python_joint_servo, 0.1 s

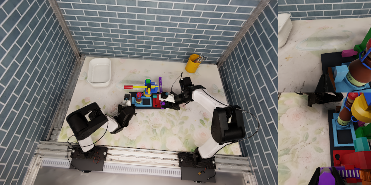R joints 15 100 64 -44 -44 -75, 293 -108 102, -5 70 -71, 100 7 0, 20. L joints -49 101 24 49 -43 -19, 323 115 65, 94 -3 -35, -4 -100 -1, 2. Camera -107 35 911, 51 2 -86, 7 -100 2
right.servo_j([0.263, 1.738, 1.123, -0.776, -0.766, -1.310])
right.gripper.move(0.020)
left.servo_j([-0.847, 1.764, 0.418, 0.860, -0.745, -0.333])
left.gripper.move(0.002)

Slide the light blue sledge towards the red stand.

right.gripper.move(0.019)
left.servo_j([-0.831, 1.822, 0.468, 0.888, -0.713, -0.320])
